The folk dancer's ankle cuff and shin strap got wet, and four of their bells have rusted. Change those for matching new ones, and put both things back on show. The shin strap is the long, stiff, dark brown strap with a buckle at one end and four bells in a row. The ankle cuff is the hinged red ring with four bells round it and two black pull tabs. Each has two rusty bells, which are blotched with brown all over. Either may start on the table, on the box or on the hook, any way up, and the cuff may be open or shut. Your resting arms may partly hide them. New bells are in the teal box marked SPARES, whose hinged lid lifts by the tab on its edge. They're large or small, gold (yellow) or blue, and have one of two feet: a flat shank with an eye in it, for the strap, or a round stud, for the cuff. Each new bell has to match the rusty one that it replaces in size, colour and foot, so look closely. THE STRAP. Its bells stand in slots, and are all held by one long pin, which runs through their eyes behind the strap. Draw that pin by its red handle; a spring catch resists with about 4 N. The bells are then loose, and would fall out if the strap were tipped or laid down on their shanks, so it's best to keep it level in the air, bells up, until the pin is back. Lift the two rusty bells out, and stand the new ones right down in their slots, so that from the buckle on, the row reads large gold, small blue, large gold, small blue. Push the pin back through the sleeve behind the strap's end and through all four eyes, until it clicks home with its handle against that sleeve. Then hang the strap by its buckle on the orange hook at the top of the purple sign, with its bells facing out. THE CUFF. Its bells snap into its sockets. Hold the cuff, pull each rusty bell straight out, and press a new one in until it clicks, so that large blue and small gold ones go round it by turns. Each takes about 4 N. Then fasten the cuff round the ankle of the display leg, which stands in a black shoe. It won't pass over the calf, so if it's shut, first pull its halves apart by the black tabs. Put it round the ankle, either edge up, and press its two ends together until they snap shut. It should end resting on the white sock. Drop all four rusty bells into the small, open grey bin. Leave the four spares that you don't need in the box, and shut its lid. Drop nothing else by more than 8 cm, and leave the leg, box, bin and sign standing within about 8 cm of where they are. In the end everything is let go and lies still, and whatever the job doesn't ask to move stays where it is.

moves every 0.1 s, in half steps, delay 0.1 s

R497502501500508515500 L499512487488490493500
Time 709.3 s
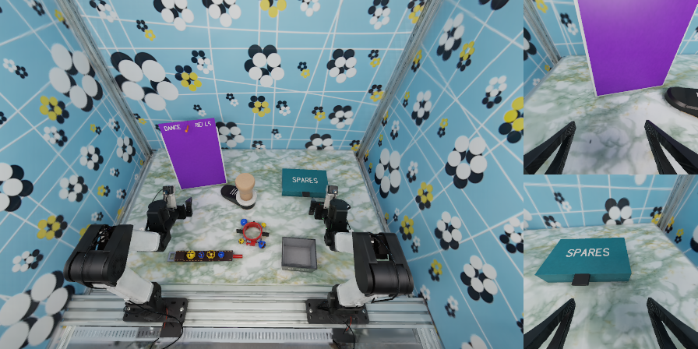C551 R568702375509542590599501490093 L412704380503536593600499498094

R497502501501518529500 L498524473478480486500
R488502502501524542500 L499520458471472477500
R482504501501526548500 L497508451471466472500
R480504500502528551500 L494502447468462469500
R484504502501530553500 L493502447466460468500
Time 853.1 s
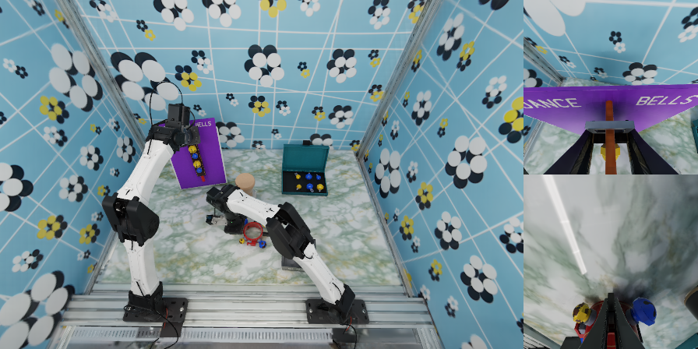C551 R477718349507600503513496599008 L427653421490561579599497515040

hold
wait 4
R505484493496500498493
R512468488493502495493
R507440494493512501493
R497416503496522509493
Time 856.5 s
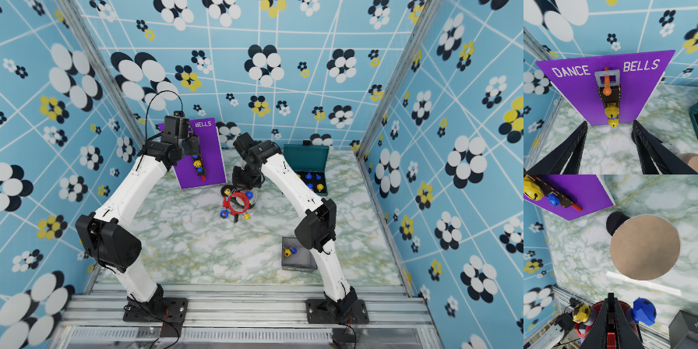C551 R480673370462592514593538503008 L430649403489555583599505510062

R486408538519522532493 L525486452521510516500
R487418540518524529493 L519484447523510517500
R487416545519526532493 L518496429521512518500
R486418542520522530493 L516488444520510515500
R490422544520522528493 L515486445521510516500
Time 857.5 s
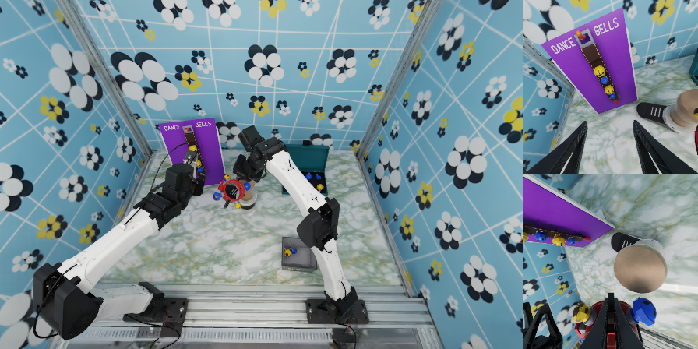C551 R480669379457586525584549478008 L436657376493541591596528495062

R492432518521506518493 L524506425520510519500
R493428517521504516493 L515496445515506515500
R493428517521502516493 L520490450518504514467
R494434515521502516493 L530494450518506514467
R494444513518502514493 L545508432518510519482
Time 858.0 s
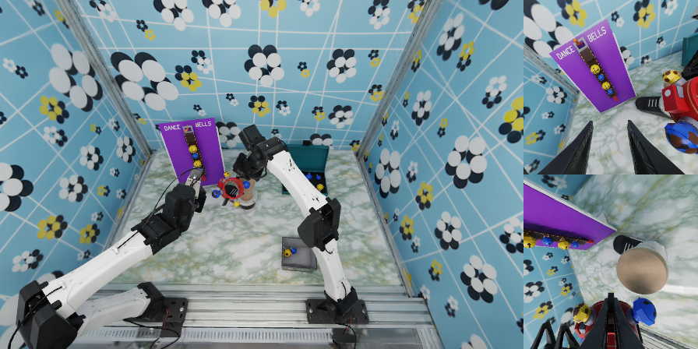C551 R480666381455584529582552477008 L441659364497532595592538490038

R495464511511500509493 L528500451513506514500
R494490508505500504493 L531494459516504513500
R495512507 L543492460516506513500
R494514504 L555500454518510514500
R495516502 L547500462514508513500
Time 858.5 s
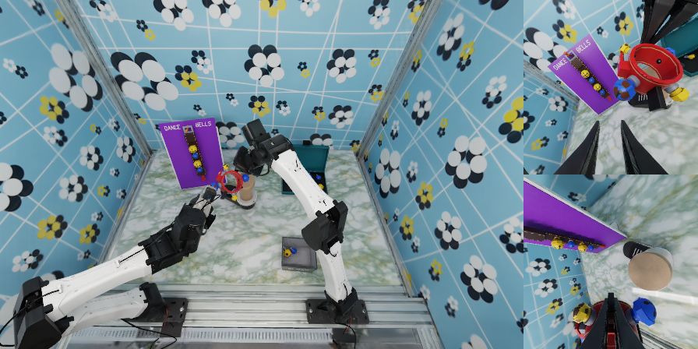C551 R480658382450579536579558481008 L451661353504524597585549484029

R497516501 L537500479512504512500
R497518501 L535500494510502511500
R497516501 L536504498509504510500
R497516501 L533506499507504509500
R497514501 L529502497506504507500
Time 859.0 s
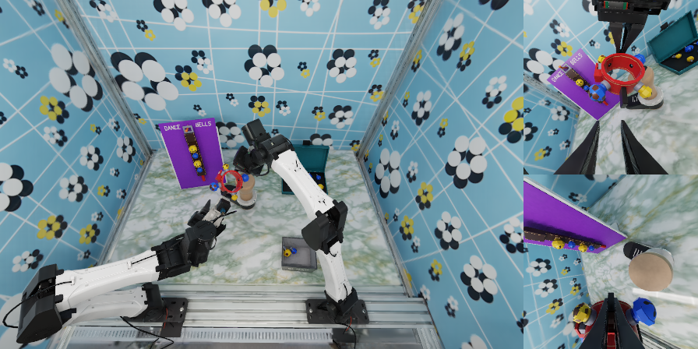C551 R479658382450579536579558481008 L459663349508519598580558482029

R498510499 L528500497507504505500
L526502496505504504500
L523504497505504504500
L523504497505504504500
L521504496503504503500
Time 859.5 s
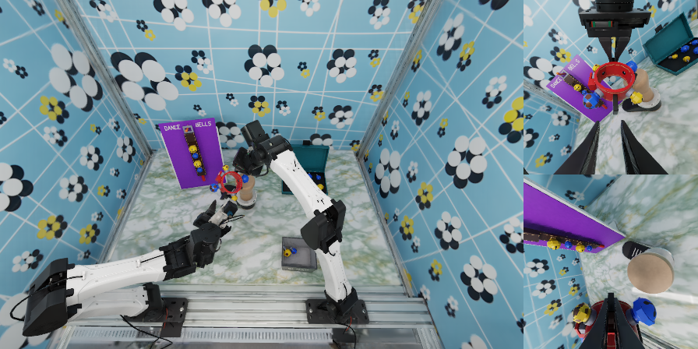C551 R479660382451580535579558480008 L463663349510517598577561482029

L517502496
L512502497
L510502498
L510502498
L509502495
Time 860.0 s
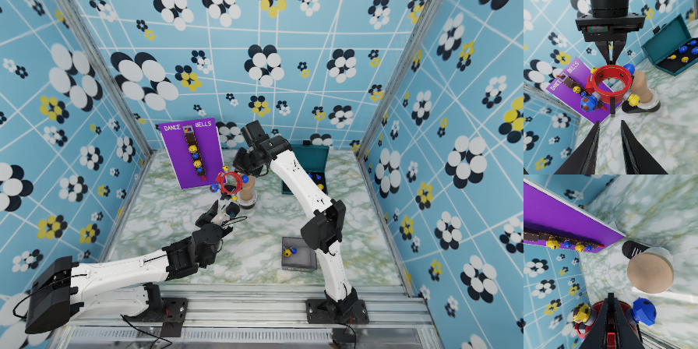C551 R479661382451580534579557480008 L465663349511516598576562482029

R500496500 L509504495
R500496500 L506502496
R500496500
R500496500
R500496500
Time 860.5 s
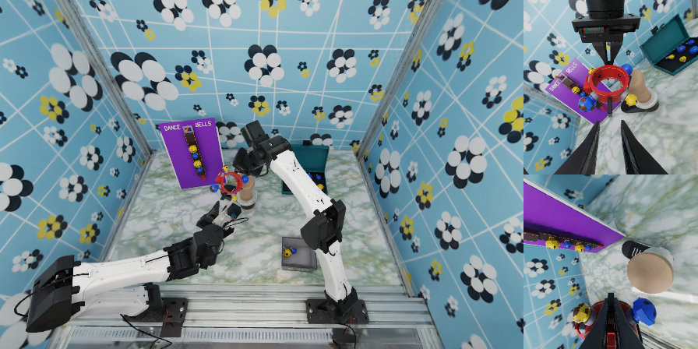C551 R479661382451580534579557480008 L466664349511516598575563481029

R500496500
R500496500
R500496500
L505502513499500497500
R500496500 L509504525498502495500
R500496500 L506504537498502495500
R500496500 L504498541499502493500
L506492537499502491500
L511488531499502491500
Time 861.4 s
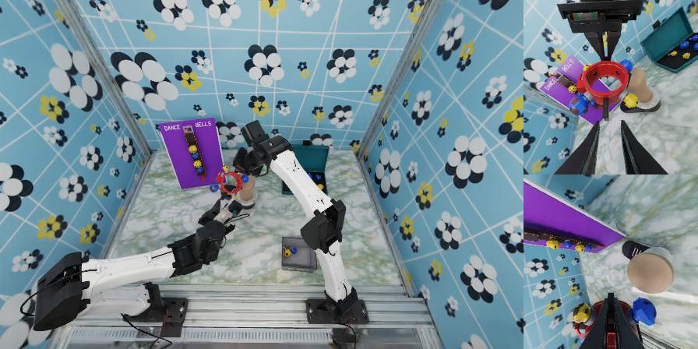C551 R479660382451580534579558480008 L465667353510518598575563481029

L510486526501502494500
L507486525501502494500
L504488526
L504490526
L505488524
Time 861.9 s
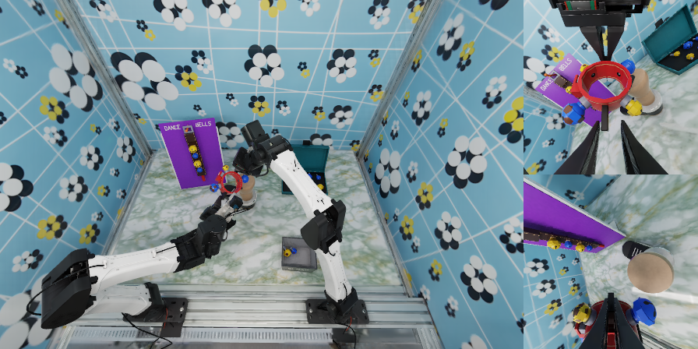C551 R479660382451580534579558480008 L466668357509519598576562481029

L505486518
L506484511
L507482509
L505484509
L505484509
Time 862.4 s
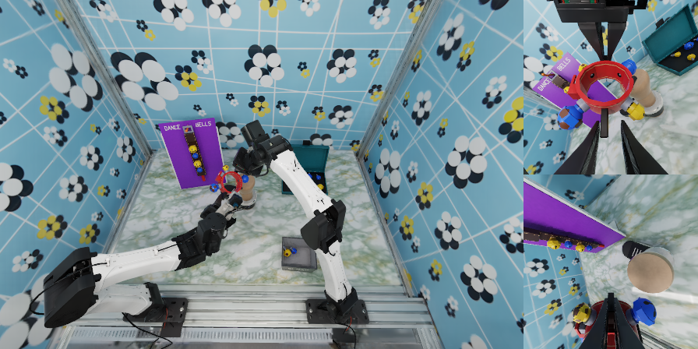C551 R479660382451580534579558480008 L466668359510519598577561480029

L503488508
L502494505
hold
L502500501499498502471
L500500500499498502471
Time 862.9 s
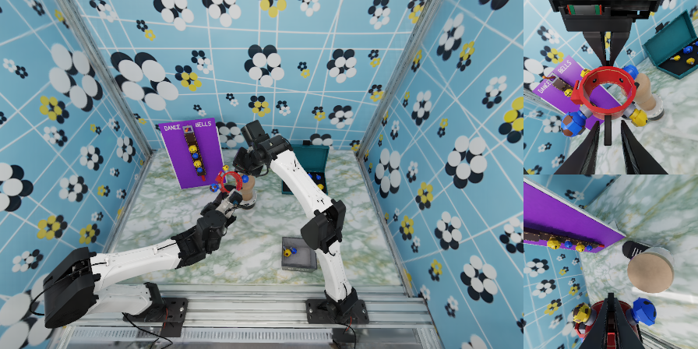C551 R479660382451580534579557480008 L466667360511518598577560480020

L500500500499498502490
L501504498499500502493
L501504498499500502493
L501504498499500502493
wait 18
R500500500500500500521
R500500500500500500521
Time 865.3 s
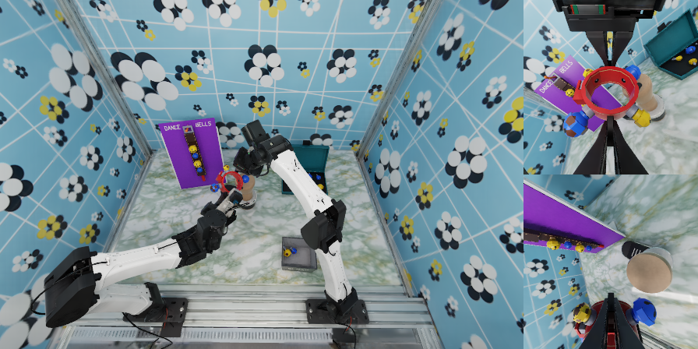C551 R479660382451580534579558480010 L466666360510518598578560481008

R500500500500500500517
R503504497 L501488498502502494493
R503504497 L503486499503502493493
R503504497 L503486499503502493493
R516486487 L519498491498518490493
R531466479 L534508482490532487493
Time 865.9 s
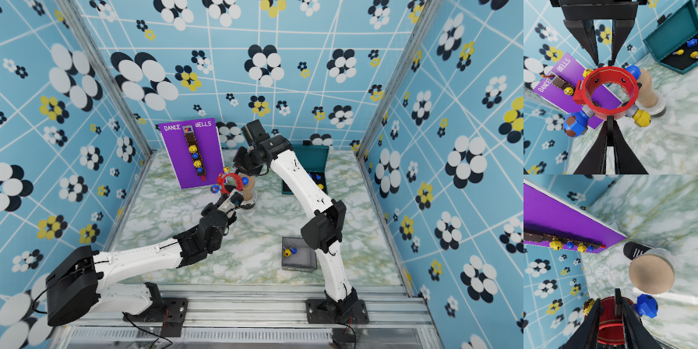C551 R479660383450579535579559480028 L466668360509520598576562481008

R528466480 L542518473485546485493
R521466483 L550526465481554483493
R511468490506498502500 L554536456479562484493
R505468493507498503500 L561546450475566487493
R502462501511498505500 L570550443472574488493
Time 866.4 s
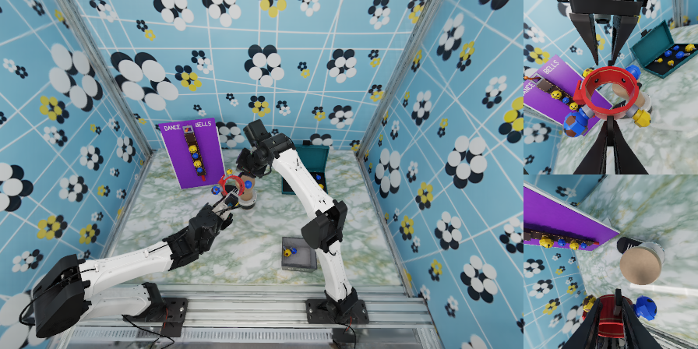C551 R483660379454583530581554476028 L467669358526523594577554466008

R498458506515498506500 L581554435472580488493
R493454510518498510500 L589560425470588489493
R489454515519498511500 L597566416469594491493
R488458519519498511500 L605574404467602495493
R483470519516498509500 L602580400469594502493
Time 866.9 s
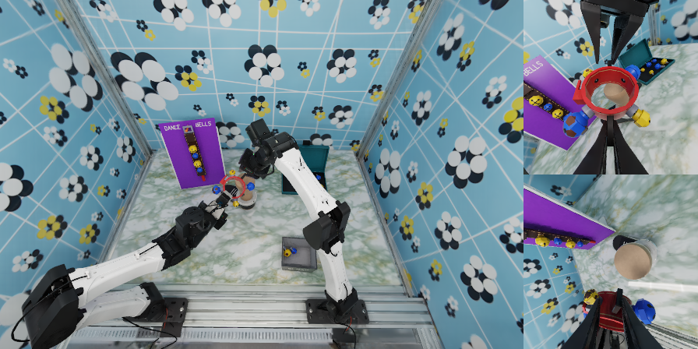C551 R486659378455584530582552475029 L468669359544522587576542451008

R479480519513496510500 L599586397468588508493
R474482519511496509500 L597586396469582511493
R473480521512496512500 L595584397470578513493
R471478522514496513500 L595582397472578514493
R468480523514496513500 L592582398472576514493
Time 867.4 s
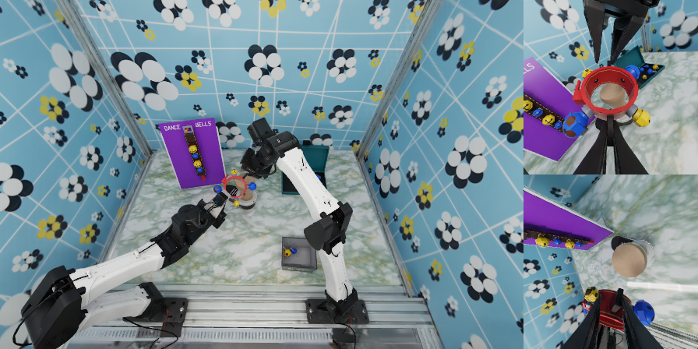C551 R487658377457585530582551475029 L469670359551520584575538446008

R468480523514496513500 L592582398472576514493
R468480523514496513500 L592582398472576514493
R468480523514496513500 L592582398474576515493
R468480523514496513500 L592582398474576515493
R468480523514496513500 L592582398474576515493
R467480525514496513500 L592582398474574515493
R467480525514496513500 L591582400474574515493
R500500500500500500500 L500500500500500500493
hold
L506502496
R502506494 L512506492497508501493
R504510491493500497500 L513508490497510501493
R505512489493500497500 L516508489497510501493
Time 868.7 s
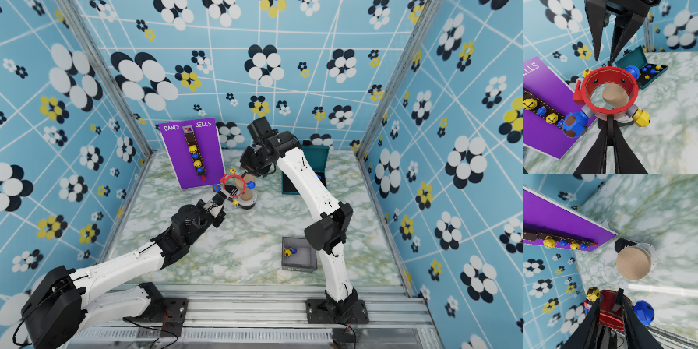C551 R486656378455583533581553477029 L468669360549520585576538448008

R505512489493500497500 L516508489497510501493
R505516489493500497500 L516510489497510503493
R505516489493500497500 L514510488497510503493
R504514491493500497500 L513510490497510503493
R503514493493500497500 L512508492497508501493
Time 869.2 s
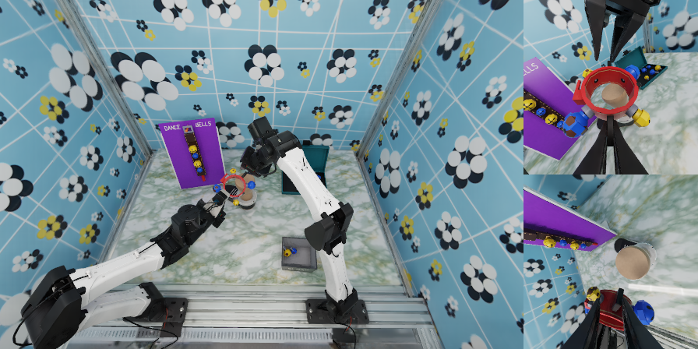C551 R487657378455584532582553476029 L468669359549520585576538447008

R500510496 L509506493497506501493
R496506498 L507504494
R494504499 L506502496
R493502501 L503502497
R491502501
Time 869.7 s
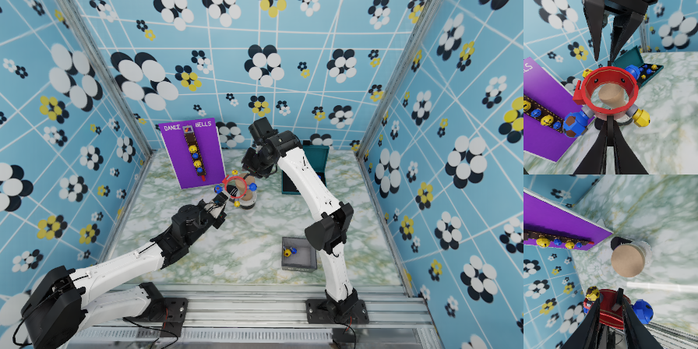C551 R488657377457585530582551475029 L469670359551521583574538445008

R490502502
R490502502
R490504502
R490504502
R490504502
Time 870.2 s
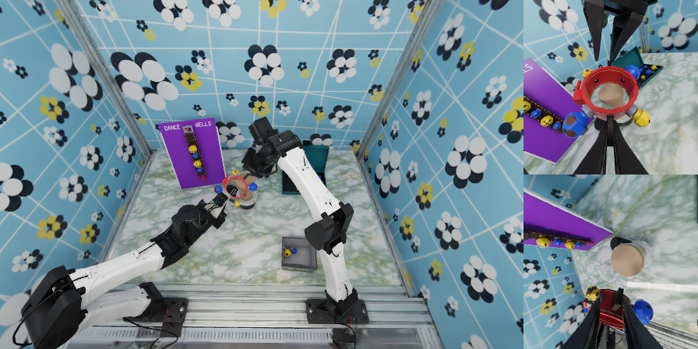C551 R488657377457585530583550475029 L469670359552520583574538445008

R497498497
R505490489498496499500
R522476485500496500500
R538464482503494503500
R563468481501498503500 L500504500
R587466481 L499504502
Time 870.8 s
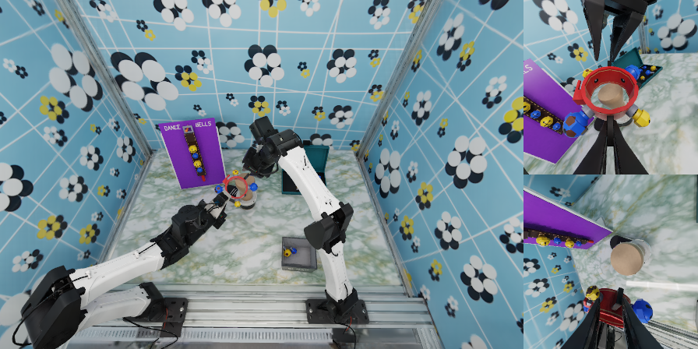C551 R489657376457586528583550475029 L470669358553520583574538444008

R574464484 L508512492494512499493
R560476487504504495500 L509508489490518493493
R543502486498504490500 L508498486489524484493
R538524484493504486500 L509492484486528481493
R538528484491504485500 L507490483485530478493
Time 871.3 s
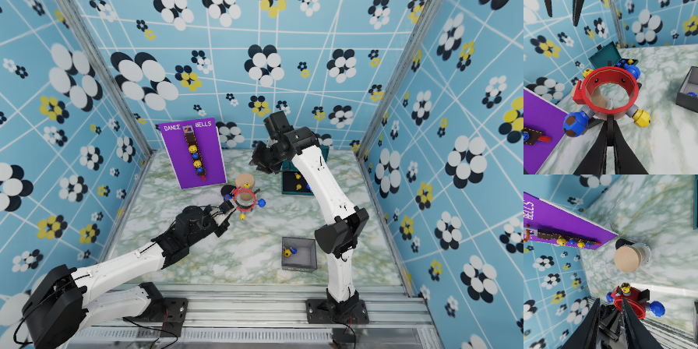C551 R495649376450580533579558479029 L476678351567532567559532426008

R540522483491504485500 L512488481484532476493
R537510485495504487500 L515488480484534476493
R530504485496504489500 L515492480482536477493
R531516479489510495500 L513494484483532479493
R528530475483514504500 L511494490485530480493
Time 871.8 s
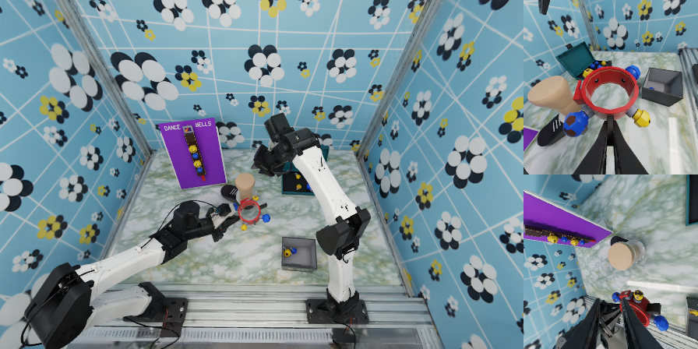C551 R497651374453583530581554477029 L480683344584536540538512408008

R531548463475518509500 L511490496488526482493
R529550463473520512500 L508486501491522481493
R519536471477518514500 L507476509496516483493
R515536470476518516500 L510472511499518482493
R517540466473518517500 L512472512499520482493
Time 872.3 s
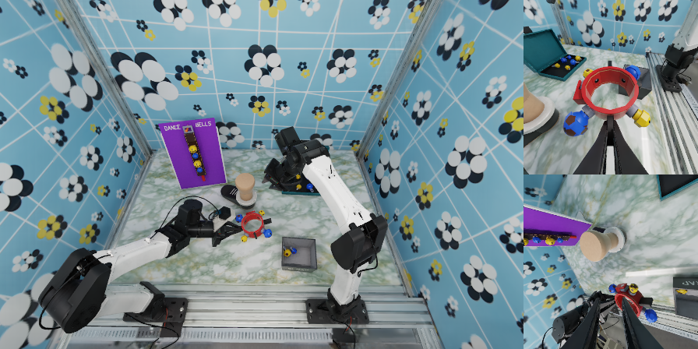C551 R507661364457588521578548461029 L483690336592536515519492402008

R516538468476516516500 L510470517501516483493
R520540465473518517500 L511474516501518483493
R520542463473518517500 L512478512501522483493
R517538466476516516500 L512478514503518484493
R518540464474518515500 L510484511502520486493
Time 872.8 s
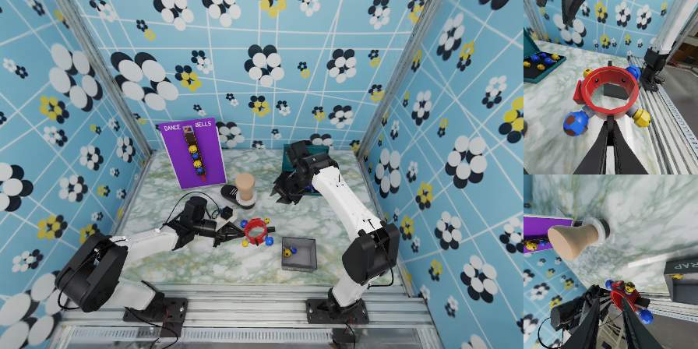C551 R514670355454588511571544445029 L486692332595530495501479402008

R517542461471518516500 L510486507500524485493
R515538465474516515500 L508486512499520487493
R516540463472518514506 L508494508497520488493
R512538466474516515506 L507496505496518489493
R511538464474516515500 L506498507496518489493
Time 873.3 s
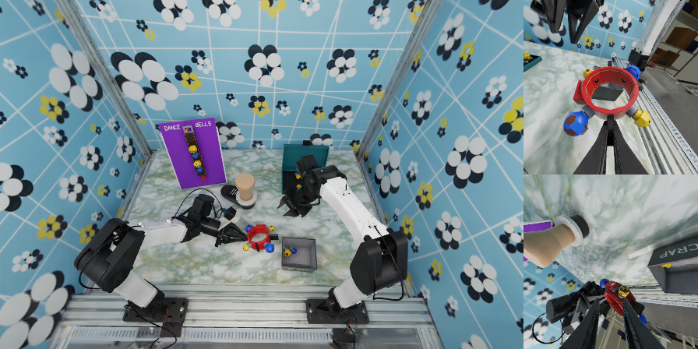C551 R520679347451587502563537432032 L489694329594523476483471406008

R505524474479512513500 L504494511499512491493
R497518477482510512500 L504494511501510492493
R492514479484510511500 L503494512501508494493
R491518476483510510500 L504496515501508494493
R492516477483510508500 L505496513502506494493
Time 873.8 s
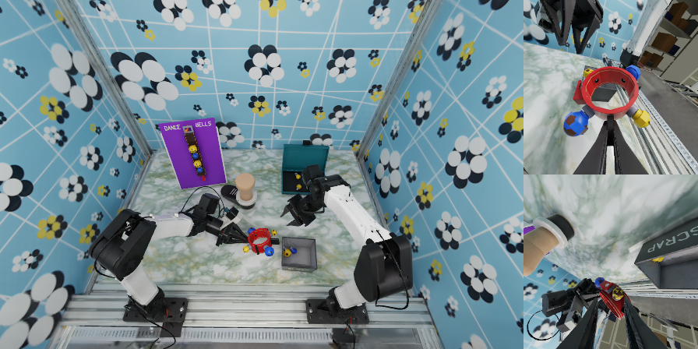C551 R522685341448585497557532424034 L490696327592518466473467410008

R492512483483508508500 L504496511502506494493
R492512483486508507500 L502496510502504496493
R494512484486508507500 L503496512502504496493
R493512482486508507500 L503496512502504496493
R493510486486508507500 L503496512
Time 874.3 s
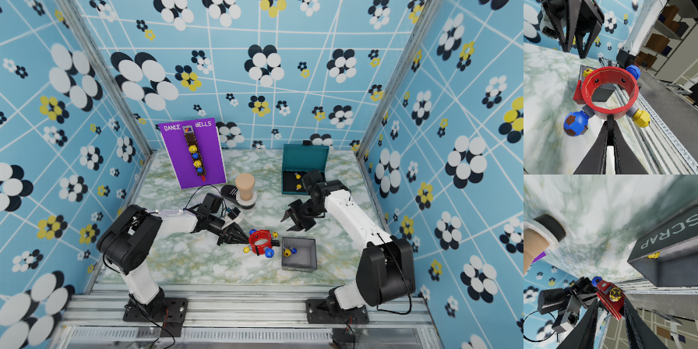C551 R522687337446584495554529421034 L491697327591516461468465412008

R493506491489506506500 L502494512
R492504494489504506500 L501492513
R493502497491504505500 L500492515
R493502497491504505500 L500492515
R493502497491504505500 L500492515
